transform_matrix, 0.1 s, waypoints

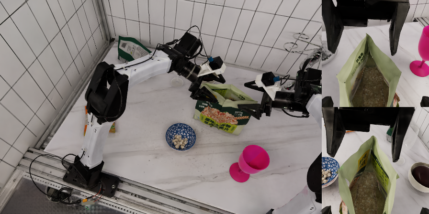R 389 -150 213, 15 92 -37, 99 -13 9, 92. L 384 -52 217, -13 -92 -37, -99 15 -3, 92. Camera -120 6 808, 53 16 -84, 30 -95 1
right matrix: -0.037 0.987 0.153 0.389 0.376 -0.128 0.917 -0.150 0.926 0.091 -0.367 0.213; gripper: 0.092
left matrix: -0.080 -0.988 -0.130 0.384 -0.361 0.150 -0.920 -0.052 0.929 -0.027 -0.369 0.217; gripper: 0.092

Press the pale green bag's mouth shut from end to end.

right matrix: 0.076 0.990 0.122 0.371 0.391 -0.143 0.909 -0.151 0.917 -0.021 -0.398 0.211
left matrix: -0.036 -0.992 -0.118 0.386 -0.400 0.122 -0.908 -0.045 0.916 0.015 -0.401 0.208
